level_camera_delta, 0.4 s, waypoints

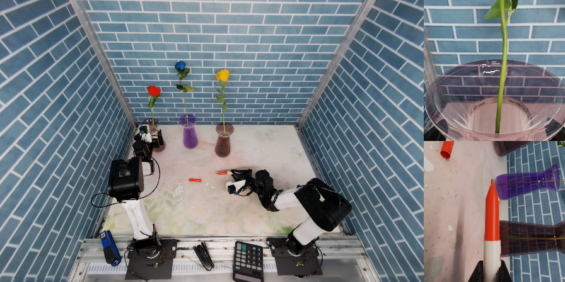R 122 792 448, -68 28 68, -1 -93 38, 14. L -327 718 660, -4 0 100, 100 0 4, 92. Camera 888, 1 77 64, 100 -1 0

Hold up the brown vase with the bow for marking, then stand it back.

R500499501500501499486 L498509521497501499499
